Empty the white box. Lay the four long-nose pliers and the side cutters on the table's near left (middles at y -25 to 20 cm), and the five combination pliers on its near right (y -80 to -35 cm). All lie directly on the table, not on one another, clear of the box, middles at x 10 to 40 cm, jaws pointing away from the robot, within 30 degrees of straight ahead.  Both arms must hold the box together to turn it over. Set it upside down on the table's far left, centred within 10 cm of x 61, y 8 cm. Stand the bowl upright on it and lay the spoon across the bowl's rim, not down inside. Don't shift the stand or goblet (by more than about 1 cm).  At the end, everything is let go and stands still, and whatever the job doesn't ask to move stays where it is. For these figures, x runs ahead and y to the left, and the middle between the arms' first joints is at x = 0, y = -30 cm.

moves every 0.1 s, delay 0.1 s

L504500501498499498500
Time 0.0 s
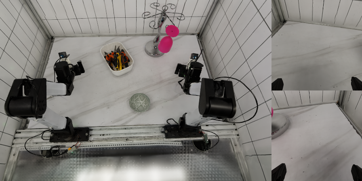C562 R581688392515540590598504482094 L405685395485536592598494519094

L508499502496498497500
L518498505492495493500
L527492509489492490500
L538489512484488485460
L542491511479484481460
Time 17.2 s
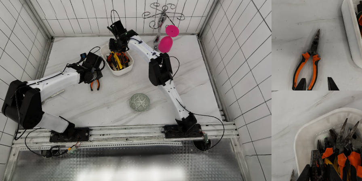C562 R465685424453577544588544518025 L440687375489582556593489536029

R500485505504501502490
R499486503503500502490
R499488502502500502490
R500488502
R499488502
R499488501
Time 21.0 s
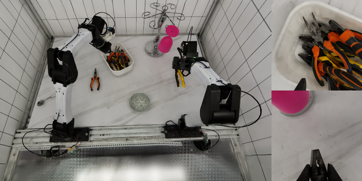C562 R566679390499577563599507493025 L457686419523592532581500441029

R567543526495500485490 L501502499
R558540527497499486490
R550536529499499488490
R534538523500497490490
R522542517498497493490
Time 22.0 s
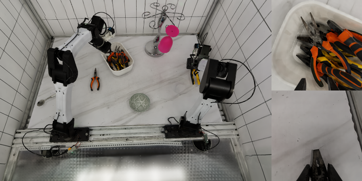C562 R595696404516574565599489488025 L457687419526592530580497440029

R498531491493499499516
R497532490492499500514
R497535487490499501500
R496538484488499501500
R496537484488499501500
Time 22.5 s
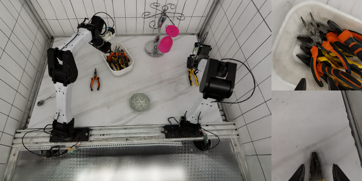C562 R595697406517572567599488489039 L457687419526592530580497440029

R496530486490499501500
R498517490494500501500
R498504494
R498496496
R498485494
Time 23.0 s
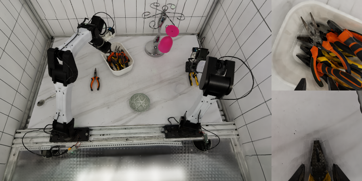C562 R595704402516577561599487490039 L457687419526592530580497440029

R498473493
R498454495
R499440498
R500440501
R500447500
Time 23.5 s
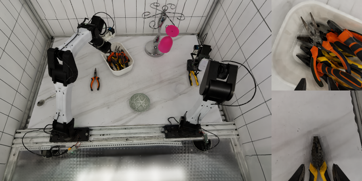C562 R595694400516578560599487490039 L457687419526592530580497440029

R498467497
R498480496
R498487497
R499486500
R500483503503500500500
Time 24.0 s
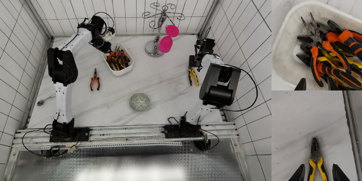C562 R594687399516580558599488490039 L457687419526592530580497441029

R500482504504500499500
R501481505504500499500
R501483505504500499500
R500488504503500500500
R500496501
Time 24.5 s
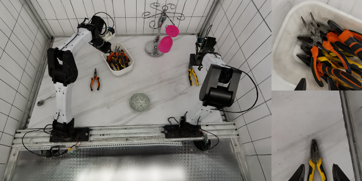C562 R595683400516578560599487490039 L457687419526592530580497441029

hold
hold
hold
hold
L500504502501500500507
L501508504501500500507
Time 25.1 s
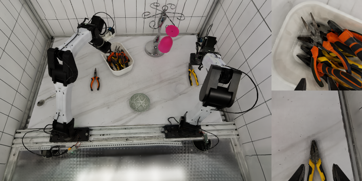C562 R595683400516578561599487490039 L457687420526592531580497441032

L503518508
L504529510
L505538510
L507539511
L507529510
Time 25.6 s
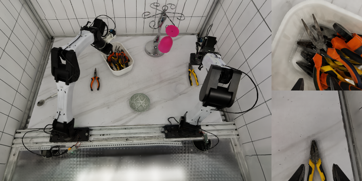C562 R595683400516578561599487490039 L458696423526592531580497441035

L506520509
L505511506
L505504505
L504500503
L504499502
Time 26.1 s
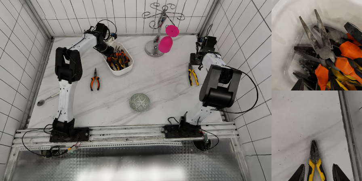C562 R595683400516578561599487490039 L458702425525592531581498441035

L504500500
L503501500
L503501500
L503501499
L502501500
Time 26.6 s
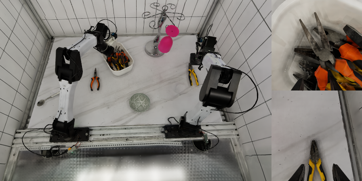C562 R595683400516578561599487490039 L459702426526591531581498441035

hold
hold
hold
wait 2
L501500499501500500464
L502500498501500500464
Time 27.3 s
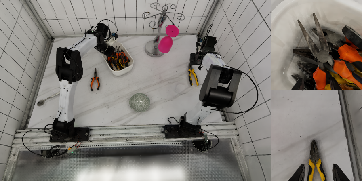C562 R595683400516578561599487490039 L460702426526591531580497441025

L502500498501500500484
L500500499501500500485
L501498499501500500485
L501496499
L501488499
L501481499
L501469499
L500458499
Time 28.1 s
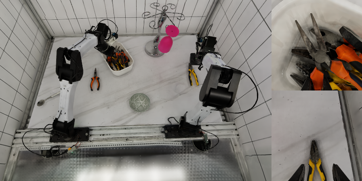C562 R595683400516578561599487490039 L460701426525592531581498441015

L500457499
L500461498
L500473497
L499485494
L499495493
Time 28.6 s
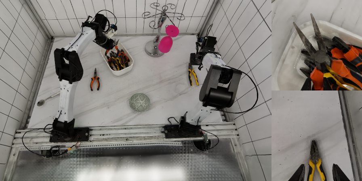C562 R595683400516578561599487490039 L460688427526591534581499441015

L500497494
L500496496
L501495498
L501494499
L501494499
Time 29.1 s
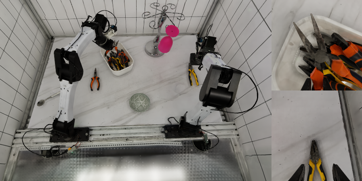C562 R595683400516578561599487490039 L460688426525592531581498441015

L501494499
L502494500
L501495500
L501495500
L501495500
L501495500
L501495500
L501495500
L501496500
L501496500
L501496500
L501496500
L501496500
L501496500
L501496500
L500496500
L500496500
L500497500
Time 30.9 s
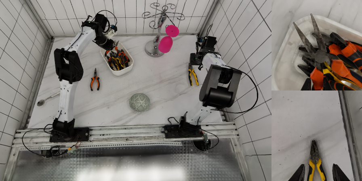C562 R595683400516578561599487490039 L460688425526591531581498441015

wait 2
L499502500
L500503500
L500503500
L499499498
L498495496
L493489490501498499490
L489485484502496498490
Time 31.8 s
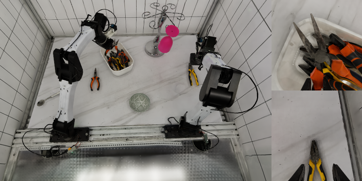C562 R595683400516578561599487490039 L460686425526591532581498441015

L482482479506491494490
L478479482511487491490
L472481482516482487490
L466483488520478483490
L461484488523473480490
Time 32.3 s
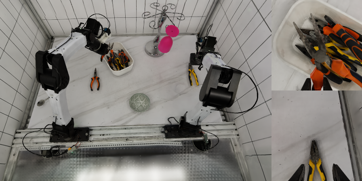C562 R595683400516578561599487490039 L452681408528586542588495452015

L459482489526470478490
L462480491527471478490
L463477494527473479490
L468477502523478484490
L472479505519482488490
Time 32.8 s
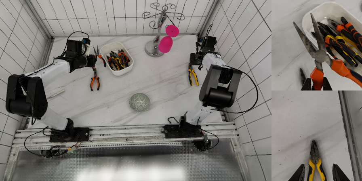C562 R595683400516578561599487490039 L439679395529569567596482477015

L478485506513488494490
L480493503507492498490
L475506495500496505490
L469516487495498509490
L460531473487500516490
